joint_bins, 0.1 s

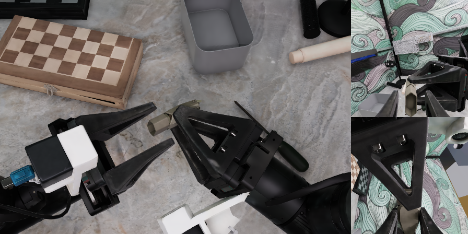R joints 52 65 21 57 -2 -91, 215 -15 294, 57 79 23, -15 -17 97, 30. L joints -45 65 21 58 19 9, 205 16 300, 41 -88 24, -86 -46 -23, 37. Camera 56 2 630, 44 -3 -90, -2 -100 2

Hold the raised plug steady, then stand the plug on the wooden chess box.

128 128 128 128 128 128 65 128 128 128 128 128 128 0
